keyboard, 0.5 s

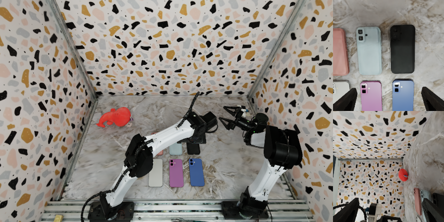R 321 714 578, -80 0 60, -2 100 -2, 94. L 123 750 437, -1 94 33, 100 2 0, 93. Camera 893, 1 77 64, 100 -1 0

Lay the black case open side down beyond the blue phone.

-
